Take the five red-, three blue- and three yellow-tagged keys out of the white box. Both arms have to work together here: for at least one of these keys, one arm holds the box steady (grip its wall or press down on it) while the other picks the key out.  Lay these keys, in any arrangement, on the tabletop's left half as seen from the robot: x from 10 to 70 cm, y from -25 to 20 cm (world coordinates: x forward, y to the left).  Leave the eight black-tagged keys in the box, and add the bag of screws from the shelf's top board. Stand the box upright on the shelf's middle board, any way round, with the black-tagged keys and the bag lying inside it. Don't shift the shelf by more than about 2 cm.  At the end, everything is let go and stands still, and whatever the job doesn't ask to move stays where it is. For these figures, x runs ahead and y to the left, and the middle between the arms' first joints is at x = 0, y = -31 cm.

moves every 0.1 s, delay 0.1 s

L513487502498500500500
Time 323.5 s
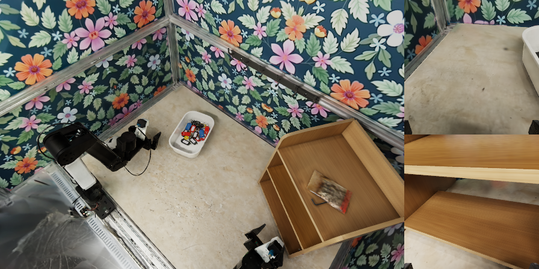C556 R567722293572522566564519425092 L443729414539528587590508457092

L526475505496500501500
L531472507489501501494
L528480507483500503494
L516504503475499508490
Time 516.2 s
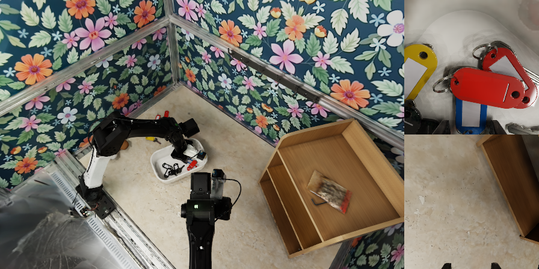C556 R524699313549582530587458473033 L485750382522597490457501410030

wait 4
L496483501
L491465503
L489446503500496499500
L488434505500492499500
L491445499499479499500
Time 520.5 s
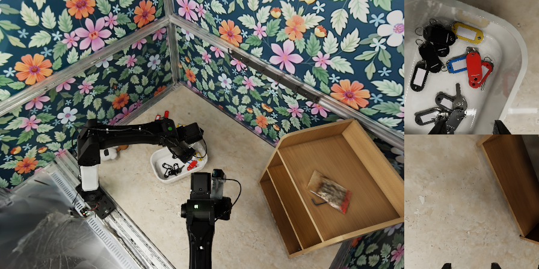C556 R524699313549582530587458473033 L488724373517597518570501429036

L512524508492513507500
L504510501495509503500
L497499495497505501500
L498496496498503500500
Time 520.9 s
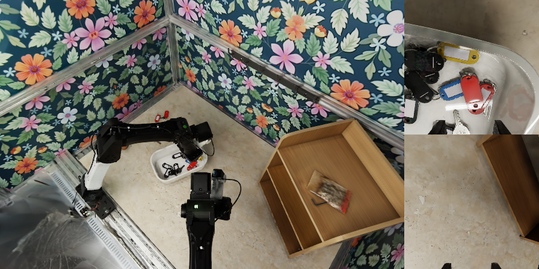C556 R524699313549582530587458473033 L493733377511599511562501422036

L498496496
L498496497
L499496498
L499496499
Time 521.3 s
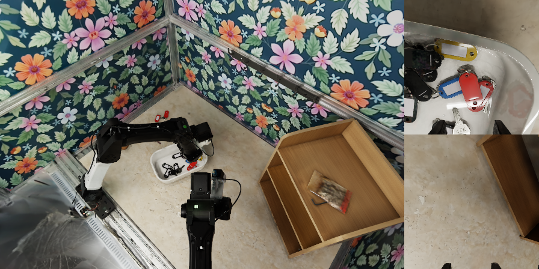C556 R524699313549582530587458473033 L493733376511599509560501420036

L500496500
L500495500
L500495501
L500496501
L500496501
L500496501
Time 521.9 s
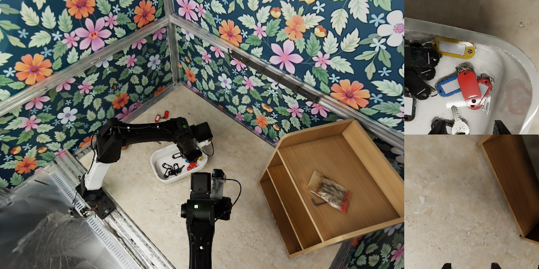C556 R524699313549582530587458473033 L492733376511599508560500420036

L500498501
hold
hold
hold
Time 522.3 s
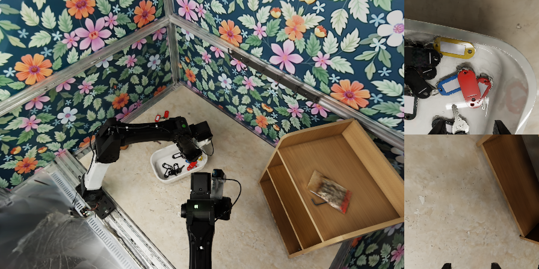C556 R524699313549582530587458473033 L493732376512599509560500420036

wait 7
L499515501
L499527502
L500530503
L504529504
L508527504
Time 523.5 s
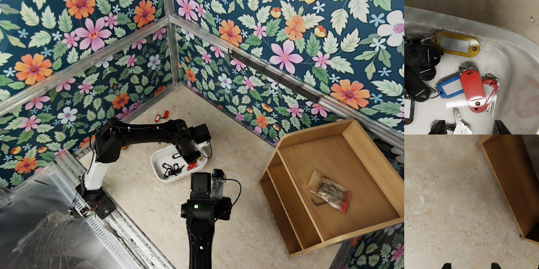C556 R524699313549582530587458473033 L491737376511599508561500420036

L507529503
L505531502
L503529502
L502526502
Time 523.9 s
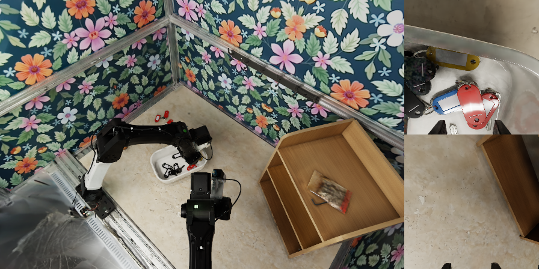C556 R524699313549582530587458473033 L493741377513599509561500421036

L501522501
L501522501
L501523500
L500525500498501503500
